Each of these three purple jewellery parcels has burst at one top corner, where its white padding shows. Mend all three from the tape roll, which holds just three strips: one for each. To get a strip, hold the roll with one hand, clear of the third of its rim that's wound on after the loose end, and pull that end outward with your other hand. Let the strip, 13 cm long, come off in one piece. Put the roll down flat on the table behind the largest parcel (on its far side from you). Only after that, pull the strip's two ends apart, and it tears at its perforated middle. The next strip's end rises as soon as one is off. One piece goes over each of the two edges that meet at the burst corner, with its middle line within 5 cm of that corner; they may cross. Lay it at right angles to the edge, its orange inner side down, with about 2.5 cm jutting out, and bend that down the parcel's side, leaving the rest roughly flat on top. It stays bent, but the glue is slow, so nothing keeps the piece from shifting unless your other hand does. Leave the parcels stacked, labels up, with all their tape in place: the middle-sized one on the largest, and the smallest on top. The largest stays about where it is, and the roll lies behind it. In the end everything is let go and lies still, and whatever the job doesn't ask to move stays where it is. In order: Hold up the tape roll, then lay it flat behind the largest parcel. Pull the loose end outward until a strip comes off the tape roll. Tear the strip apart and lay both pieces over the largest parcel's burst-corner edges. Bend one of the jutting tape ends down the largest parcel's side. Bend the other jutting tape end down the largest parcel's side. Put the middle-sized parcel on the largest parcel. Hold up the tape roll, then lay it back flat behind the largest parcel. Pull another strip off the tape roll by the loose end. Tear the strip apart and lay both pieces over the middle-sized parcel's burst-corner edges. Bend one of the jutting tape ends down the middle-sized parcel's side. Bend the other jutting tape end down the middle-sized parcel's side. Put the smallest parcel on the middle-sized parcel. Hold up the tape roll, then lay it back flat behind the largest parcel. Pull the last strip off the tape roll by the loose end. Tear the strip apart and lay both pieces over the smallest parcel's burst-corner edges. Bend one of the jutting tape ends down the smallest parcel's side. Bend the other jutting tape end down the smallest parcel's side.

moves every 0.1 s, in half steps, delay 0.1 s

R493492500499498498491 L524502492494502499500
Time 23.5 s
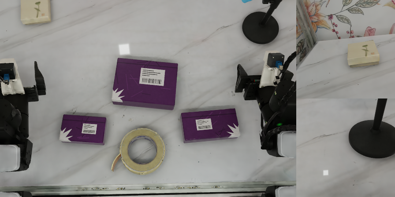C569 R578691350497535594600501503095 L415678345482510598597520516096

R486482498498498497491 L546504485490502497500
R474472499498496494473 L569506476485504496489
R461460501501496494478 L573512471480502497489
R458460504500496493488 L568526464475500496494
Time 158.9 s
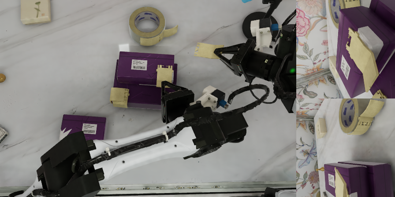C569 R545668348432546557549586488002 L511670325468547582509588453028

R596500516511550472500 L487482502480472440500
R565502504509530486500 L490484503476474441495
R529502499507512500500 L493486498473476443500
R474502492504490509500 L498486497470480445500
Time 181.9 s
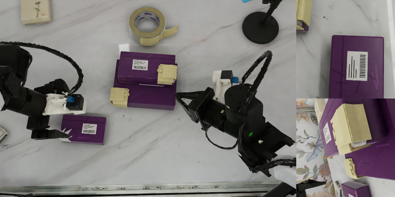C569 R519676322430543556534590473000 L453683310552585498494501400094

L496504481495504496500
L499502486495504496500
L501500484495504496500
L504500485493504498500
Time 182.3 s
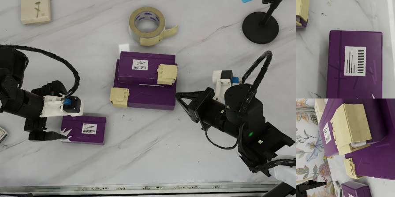C569 R519676322430543556534590473000 L451684309552585499494502400094

L504500485493502498500
L504500485493502498500
L502500486493502498500
L502500489
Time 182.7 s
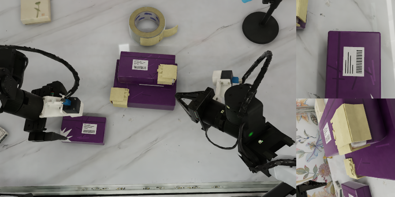C569 R519676322430543556534590473000 L451684308553585498493502400094

L501500492
L499502496
hold
hold
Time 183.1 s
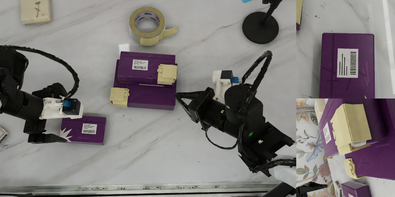C569 R519676322430543556534590473000 L452684307553584496492500400094

hold
L507512500
L513520498500502500500
L523540501
L529552506
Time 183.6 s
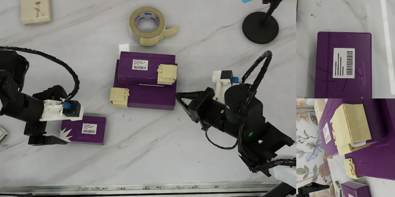C569 R519676322430543556534590473000 L452686306553584494492498400094

L533560511
L529560516506498501500
L527556523507496500500
L523552525509496498500
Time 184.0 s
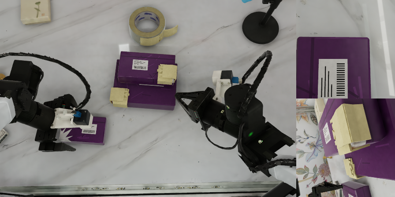C569 R519676322430543556534590473000 L456695304553584492490497401094

L519546523507496500500
L519538519507496500500
L515520521507496500500
L511508519507498500500
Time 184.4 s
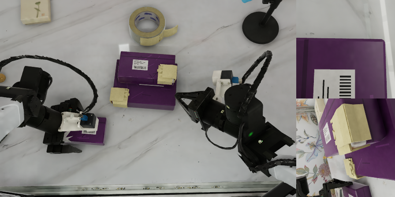C569 R519676322430543556534590473000 L458702304553584493491497400095

L507504517506498501500
L507502512
L506502511503498500466
L506502508503498500466
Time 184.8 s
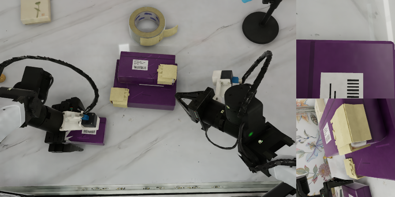C569 R519676322430543556534590473000 L458703305554584495491499400087

L505502506503500500481
L504502505501500502490
L501502504501500502489
L500502503501500502489
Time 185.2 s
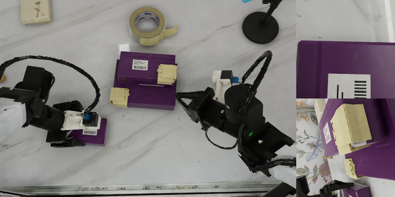C569 R519676322430543556534590473000 L459703306554584495492500400072

L500484503
L498464501
L501424502
L501386502501502502490
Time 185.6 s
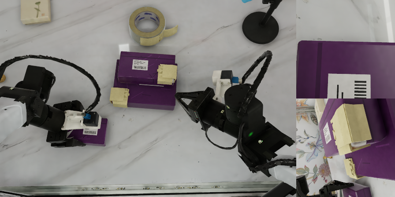C569 R519676322430543556534590473000 L459701306554584495492499400072

L512358503498502501490
L519352499494502502490
L532366506490500503490
L542380516487498502490
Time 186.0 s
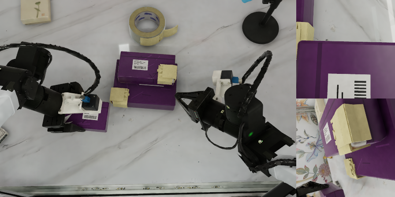C569 R519676322430543556534590473000 L463681311554584498490504401072

L544412529487496502490
L542438536487494502490
L539454539491492502490
L525466527494494502490
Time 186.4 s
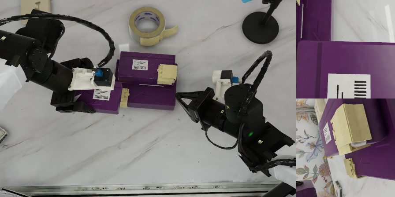C569 R519676322430543556534590473000 L473667320555584495489501401072

L529468536498494501490
L533472545
L545472561500496500490
L532478546
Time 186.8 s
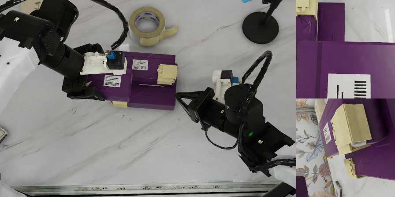C569 R519676322430543556534590473000 L478664326555583494491499400072

L531486545
L533488548
L545490561504498502490
L533494548
